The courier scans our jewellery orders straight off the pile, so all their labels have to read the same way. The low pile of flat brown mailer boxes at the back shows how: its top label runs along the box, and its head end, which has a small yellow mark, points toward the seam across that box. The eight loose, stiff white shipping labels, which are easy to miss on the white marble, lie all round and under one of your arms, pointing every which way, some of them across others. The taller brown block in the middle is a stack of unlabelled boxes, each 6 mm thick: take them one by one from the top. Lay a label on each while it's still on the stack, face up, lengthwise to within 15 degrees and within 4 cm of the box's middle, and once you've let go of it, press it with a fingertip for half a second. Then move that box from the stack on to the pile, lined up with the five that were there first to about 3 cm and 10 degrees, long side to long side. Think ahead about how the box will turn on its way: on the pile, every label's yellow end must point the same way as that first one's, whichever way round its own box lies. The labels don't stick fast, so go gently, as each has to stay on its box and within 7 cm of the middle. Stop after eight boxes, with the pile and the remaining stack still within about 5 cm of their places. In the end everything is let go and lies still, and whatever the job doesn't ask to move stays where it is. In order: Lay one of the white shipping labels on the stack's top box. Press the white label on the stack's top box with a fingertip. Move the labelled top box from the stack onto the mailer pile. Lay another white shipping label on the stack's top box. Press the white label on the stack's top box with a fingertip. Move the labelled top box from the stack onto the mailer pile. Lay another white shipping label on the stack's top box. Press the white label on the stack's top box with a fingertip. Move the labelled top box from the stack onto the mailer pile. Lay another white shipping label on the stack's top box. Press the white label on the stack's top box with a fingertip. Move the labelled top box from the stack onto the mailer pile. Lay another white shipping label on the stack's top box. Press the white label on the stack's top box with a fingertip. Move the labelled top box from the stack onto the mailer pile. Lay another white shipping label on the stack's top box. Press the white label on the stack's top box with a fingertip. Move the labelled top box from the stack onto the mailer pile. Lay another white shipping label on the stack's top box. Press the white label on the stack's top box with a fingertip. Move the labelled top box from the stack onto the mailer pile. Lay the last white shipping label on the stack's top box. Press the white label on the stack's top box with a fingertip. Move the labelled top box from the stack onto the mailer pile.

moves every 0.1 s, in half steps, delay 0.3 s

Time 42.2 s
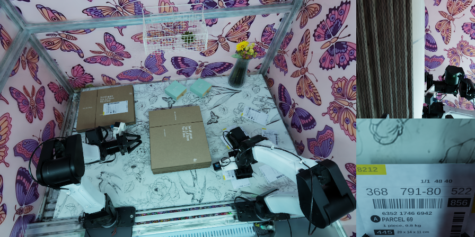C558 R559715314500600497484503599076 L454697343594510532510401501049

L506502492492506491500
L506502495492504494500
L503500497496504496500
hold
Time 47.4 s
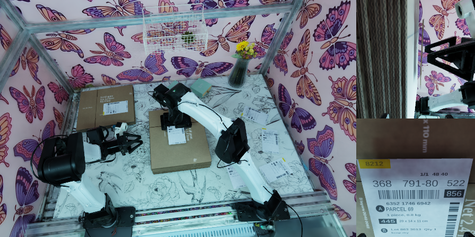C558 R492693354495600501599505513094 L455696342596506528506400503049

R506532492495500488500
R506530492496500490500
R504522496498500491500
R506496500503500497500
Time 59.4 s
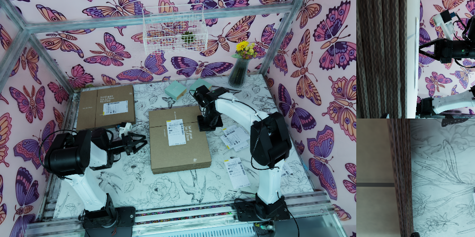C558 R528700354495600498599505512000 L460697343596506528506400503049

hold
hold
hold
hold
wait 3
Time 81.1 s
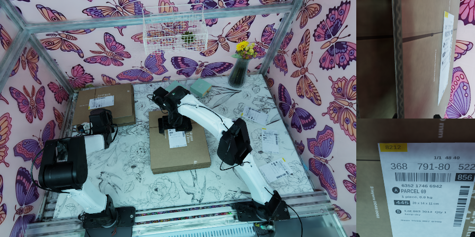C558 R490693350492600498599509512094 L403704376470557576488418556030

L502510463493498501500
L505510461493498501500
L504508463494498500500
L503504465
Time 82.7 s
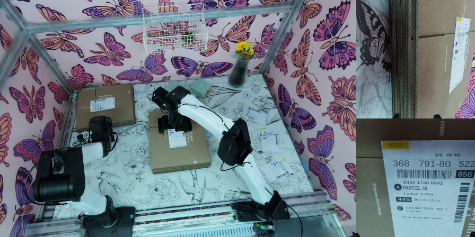C558 R490693349491600498599509512094 L405707366470562573486422560030

hold
hold
hold
R500502500500500500460
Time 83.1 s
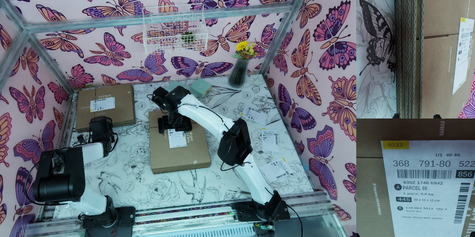C558 R490693349491600498599509512094 L405707366470562572486422561030

R500506500500500500460
R500506500500500500460
R500506500500500500477
R501506499499500499487
R503506497
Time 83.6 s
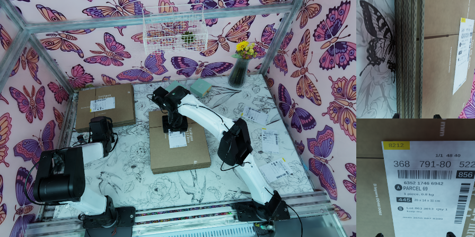C558 R490693350491600499599509512045 L405707366470562572486422561030

R503506497
R503506497
R503506497
R503524497
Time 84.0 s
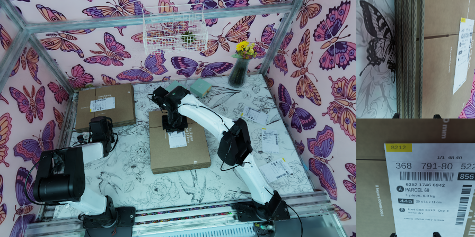C558 R490693350491600499599509512032 L405707366470562572486422561030

R503536497
R501536499
R497524503
R493518507504500504500
R494520505
R496520504
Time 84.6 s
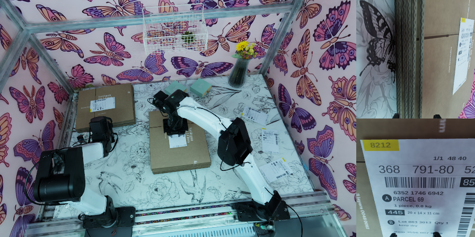C558 R491699349493600497599507512032 L405707366470562572486422561030

R494528505
R494534505
R494536505
R493536504
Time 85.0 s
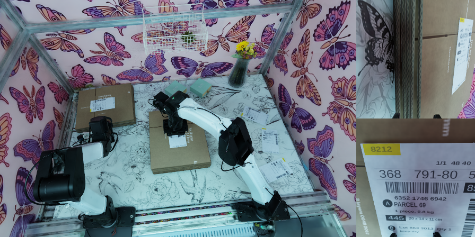C558 R490700349492600498599508512032 L404707366470562572486422561030

R493536504
R496536504
R494536503
R496536504
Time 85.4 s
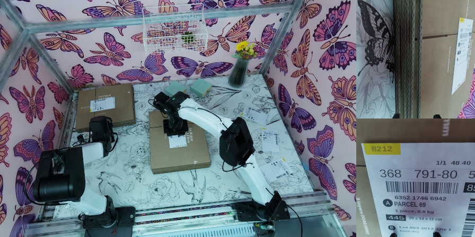C558 R490700349492600498599509512032 L404707366470562572486422561030

R494536505
R496538504
R494538503
R496538504
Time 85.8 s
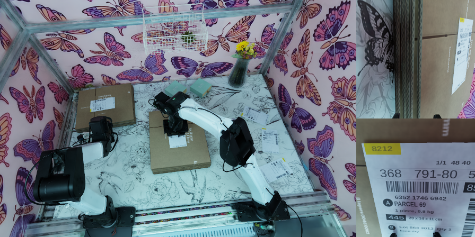C558 R490699349491600499599509512032 L404707366470562572486422561030

R494538505
R494538503
R494538503
R496538504
R496538504
R500500500
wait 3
R497504503
R499504501
R499504501
hold
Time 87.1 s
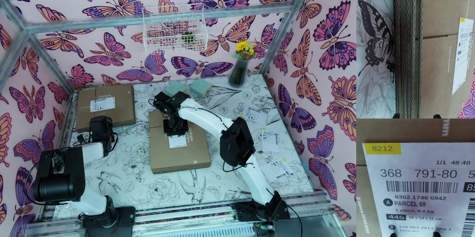C558 R490699349491600498599509512032 L404707366470562572486422561030

hold
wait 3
R500488500 L510498496501508499518
R500474500 L520498492506516497518
R501458501501500501468 L536496483510530493510
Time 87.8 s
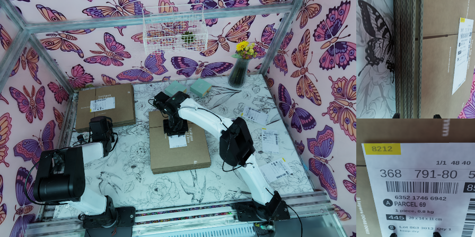C558 R490699349492600498599508512032 L405707366470562572486422561034

R504444499501500501468 L551494475513542491500
R530446497501500499488 L555484474519548488500
R551456499 L557474483523552487500
R572472499 L563474483525554488500
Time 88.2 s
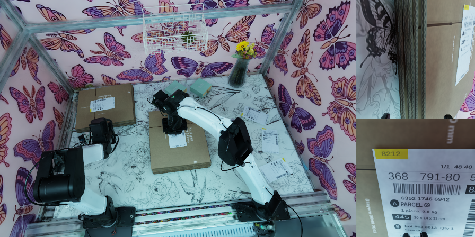C558 R489695350490600499599510512000 L410709363482562577492421561048

R580466505 L567474482525556488500
R577454513507500505500 L569474477525558488500
R569450519510498507500 L569472477526558487500
R564456517510496507500 L568470476526558487500
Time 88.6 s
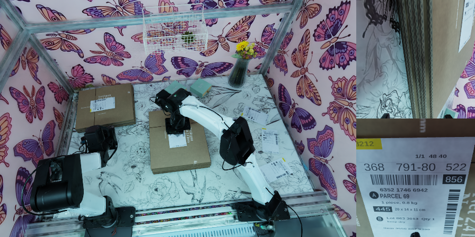C558 R497698349496600494599504511000 L416708361502556583498417556048

R566464513511496506500 L571472473526558487500
R567470511510496505500 L571476470525560485500
R569468513510494505500 L572484466522560485500
R567466517511494506500 L572486463522560485500
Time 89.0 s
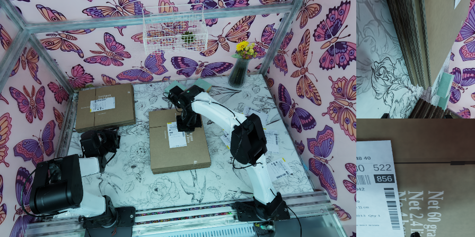C558 R510697351496600494599505509000 L426704358530545584506411545048

R570468517513494505500 L572484461523558487500
R570472514511496503500 L571482459523558487500
R567474514511496503500 L570480458525558485500
R555490512511494503500 L567480458523558484500
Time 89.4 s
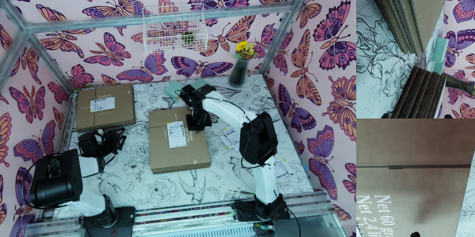C558 R520697353496600494599505509000 L435703355555535576511407535048

R543504509511494503500 L564478460525558485500
R521510505511494503500 L564472463526558484500
R505508506513496502500 L564472463528558486500
R498490510514496503500 L564474457525558485500
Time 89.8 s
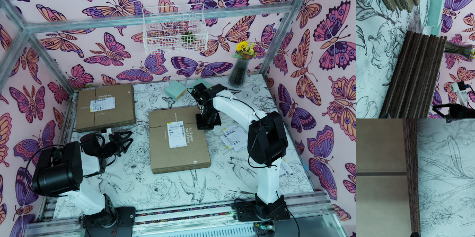C558 R528700354495600494599505509000 L443703350572526564511404527048

R500482508514496503500 L561478457522556485500
R501478504510496502500 L548482461518546487500
R503478500508496500500 L543490464510536488500
R504476499508496500500 L537494463505530490500
